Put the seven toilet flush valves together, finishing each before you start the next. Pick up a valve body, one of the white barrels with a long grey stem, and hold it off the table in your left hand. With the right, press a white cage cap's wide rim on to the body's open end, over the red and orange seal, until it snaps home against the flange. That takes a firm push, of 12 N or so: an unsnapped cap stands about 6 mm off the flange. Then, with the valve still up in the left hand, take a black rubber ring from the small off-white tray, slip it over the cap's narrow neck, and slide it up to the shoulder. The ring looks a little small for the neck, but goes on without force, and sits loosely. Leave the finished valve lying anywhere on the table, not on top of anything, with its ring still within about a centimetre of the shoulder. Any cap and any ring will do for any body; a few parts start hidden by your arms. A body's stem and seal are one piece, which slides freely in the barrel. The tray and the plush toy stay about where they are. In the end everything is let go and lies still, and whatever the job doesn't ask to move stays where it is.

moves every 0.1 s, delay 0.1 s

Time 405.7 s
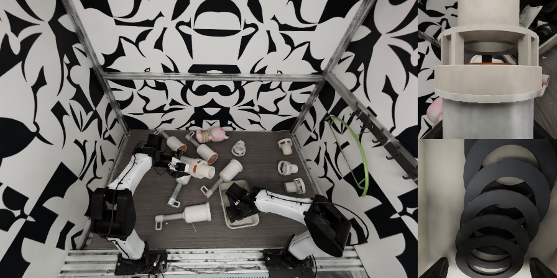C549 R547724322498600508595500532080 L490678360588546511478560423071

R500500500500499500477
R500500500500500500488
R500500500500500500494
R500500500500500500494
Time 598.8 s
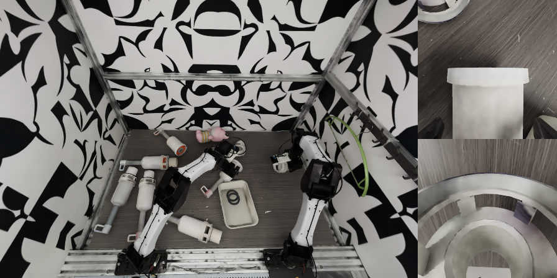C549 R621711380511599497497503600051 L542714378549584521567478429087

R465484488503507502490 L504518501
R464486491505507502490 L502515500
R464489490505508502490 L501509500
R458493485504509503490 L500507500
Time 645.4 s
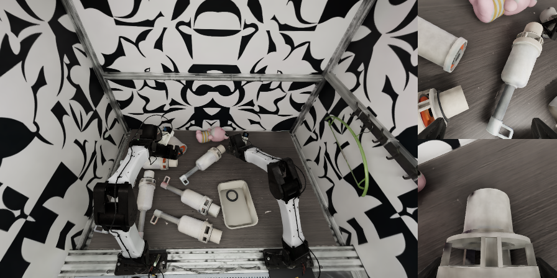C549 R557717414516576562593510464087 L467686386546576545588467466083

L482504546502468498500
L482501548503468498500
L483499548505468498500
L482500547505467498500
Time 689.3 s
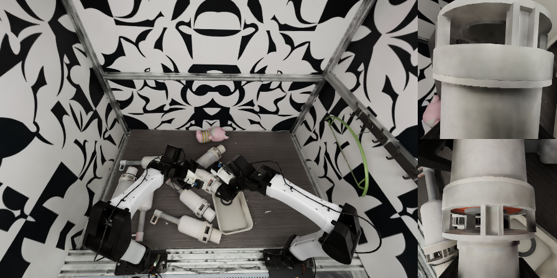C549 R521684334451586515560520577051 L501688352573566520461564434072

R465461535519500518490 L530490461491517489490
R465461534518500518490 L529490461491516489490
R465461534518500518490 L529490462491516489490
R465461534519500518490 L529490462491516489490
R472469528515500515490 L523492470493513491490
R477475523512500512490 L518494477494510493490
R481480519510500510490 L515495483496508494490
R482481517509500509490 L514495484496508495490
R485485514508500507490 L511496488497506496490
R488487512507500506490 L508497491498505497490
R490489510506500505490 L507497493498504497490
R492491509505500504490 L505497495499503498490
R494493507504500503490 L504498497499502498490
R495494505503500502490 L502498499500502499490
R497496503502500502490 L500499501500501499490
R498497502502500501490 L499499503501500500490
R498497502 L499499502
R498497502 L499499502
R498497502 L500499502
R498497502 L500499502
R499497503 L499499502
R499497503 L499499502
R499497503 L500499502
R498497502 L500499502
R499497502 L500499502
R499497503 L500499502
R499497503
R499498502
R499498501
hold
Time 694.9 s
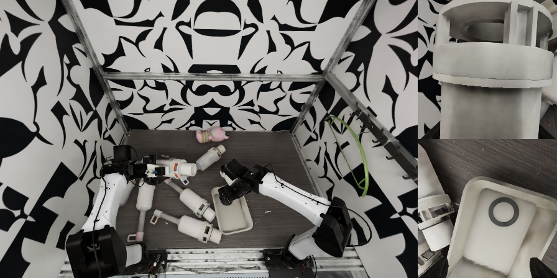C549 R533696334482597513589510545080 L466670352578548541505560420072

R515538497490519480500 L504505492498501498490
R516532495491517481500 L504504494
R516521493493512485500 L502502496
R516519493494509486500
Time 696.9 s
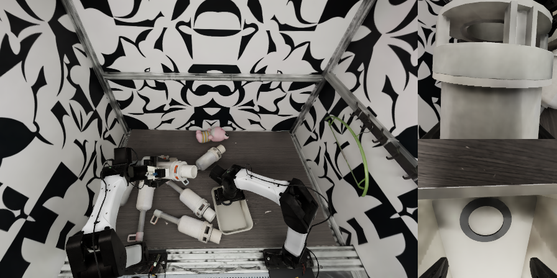C549 R536715335509600500598491518080 L467671350579547540506559419072

R502500499
hold
hold
hold
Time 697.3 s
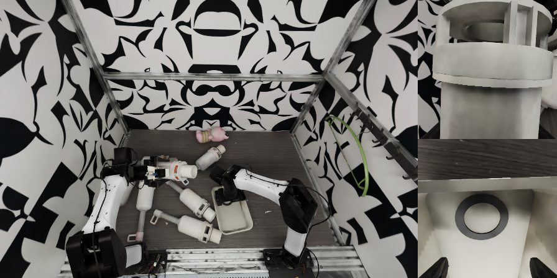C549 R537715334511599500598489518080 L467671350579547540506559419072

R504505501
R507510502
R512513504
R514512506
R515507511
R514503513502500502500
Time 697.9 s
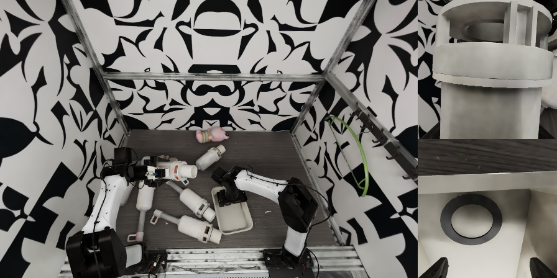C549 R540719334513599498598488517080 L467671350579547540506559419072

R514500513
R514499512
R514497511502500502500
R513496510502500502500
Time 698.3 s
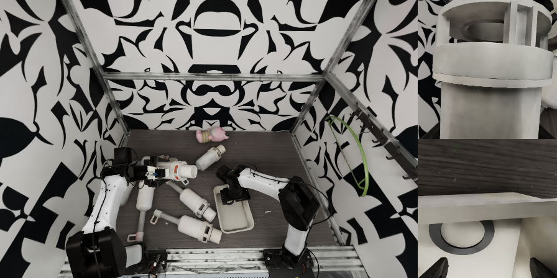C549 R544720337513599497598488516080 L467671350579547540506559419072

R511495509503499502500
R507495507503499502500
R507495506503499502500
R507494507503499503500
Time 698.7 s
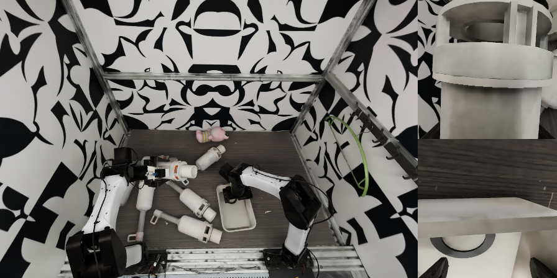C549 R547721338513599497598487515080 L467671350579547540506559419072

R509494508503499503500
R509494508503500503500
R506494507503499503500
R504494505503499502500
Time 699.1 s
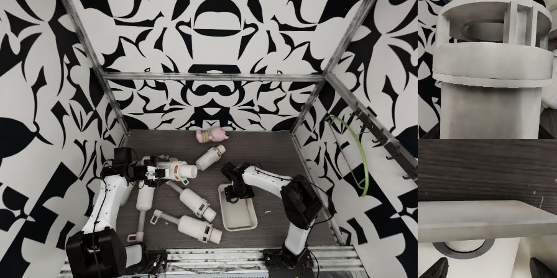C549 R549721340513599497598488514080 L467671350579547540506559419072

R502494504503499502500
R502494503503499502500
R502494503503499502500
R502494503503499502500
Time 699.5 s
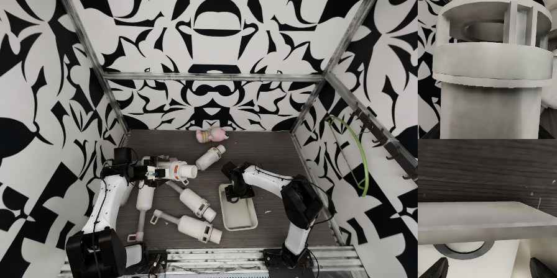C549 R550721340513599497598488514080 L467671350579547540506559419072

R501495503502499502500
R501497503
hold
hold
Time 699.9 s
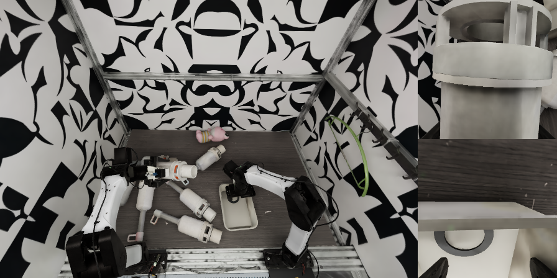C549 R550719341511599499598489515080 L467671350579547540506559419072

hold
hold
R494500505505500504500
R488499510509500507500
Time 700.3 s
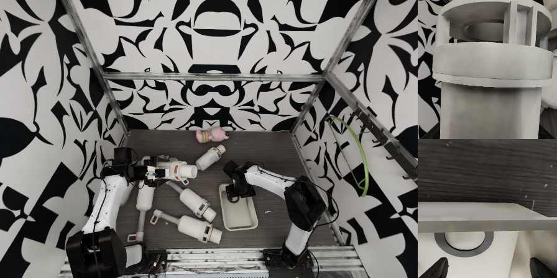C549 R550719341511599500598489515080 L467671350579547540506559419072

R482498515513500510500
R478496520516499512500
R479496521514499510500
R481497521512500508500
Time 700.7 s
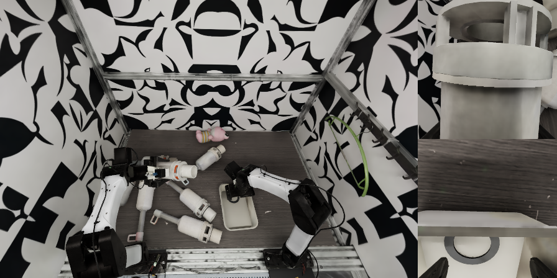C549 R548719344503600509599495514080 L467671350579547540506559419072

R484497520508500505500
R487499517505500504500
R490500516503500502500
R490500517
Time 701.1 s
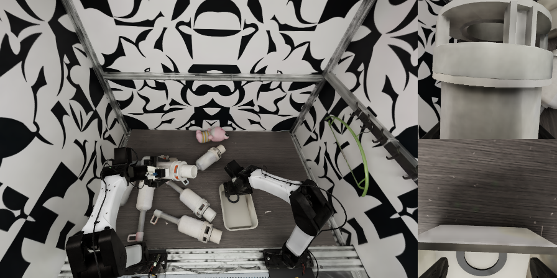C549 R545718348499599516599499514080 L467671350579547540506559419072

R490501516
R493503512
R495501503500497500500
R496499497500495500500
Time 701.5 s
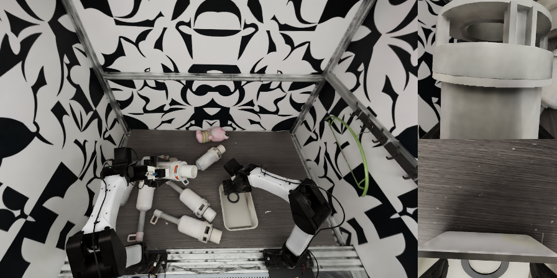C549 R544718350498598518599500515080 L467671350579547540506559419072

R497497494500494500500
R497497493500495501500
R498496492500496501500
R497495492500496501500
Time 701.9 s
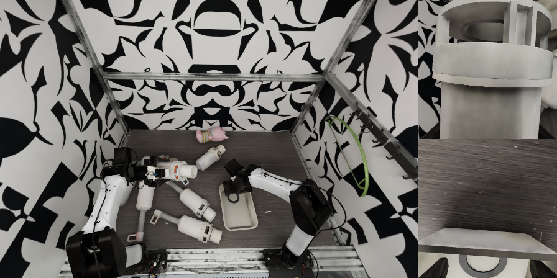C549 R545717349498598518598499518080 L467671350579547540506559419072

R497495490500495501500
R496495489499495501500
R496495487499494501500
R495496489499495501500
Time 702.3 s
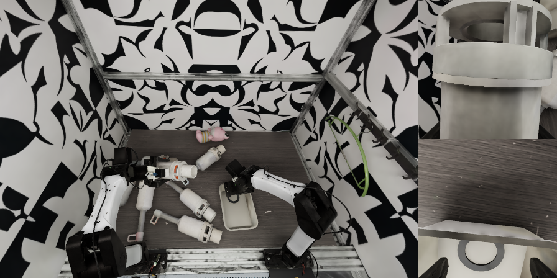C549 R545716348497598519598499521080 L467671350579547540506559419072

R495499491499496501500
R495500493499497501500
R494500494
R494500495
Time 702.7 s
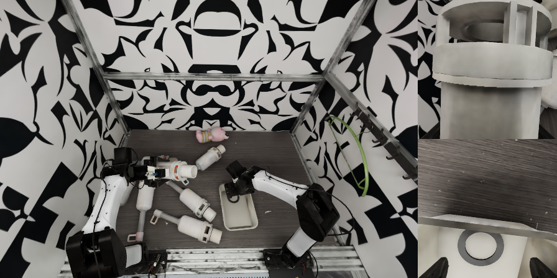C549 R546715346497598519597499523080 L467671350579547540506559419072

R493499496
R494499497
R496499498
R498499499
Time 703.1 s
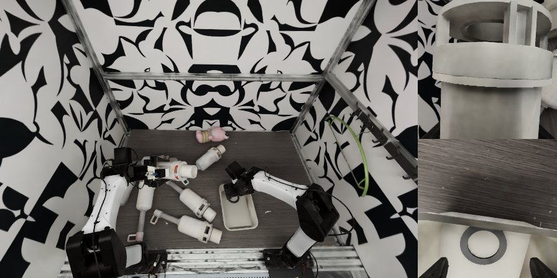C549 R545715345497598518597499525080 L467671350579547540506559419072

hold
hold
hold
hold
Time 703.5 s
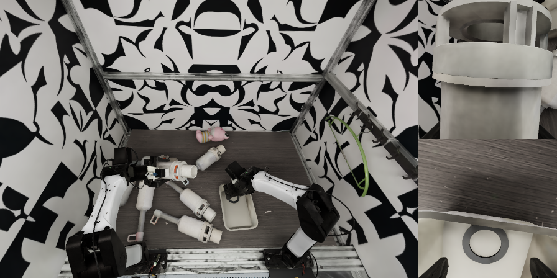C549 R544715345496598518597500525080 L467671350579547540506559419072

R499508497500501500500
R498514494500502500500
R498518492
R497517497
R497515502501503501500
R497514505501503501500
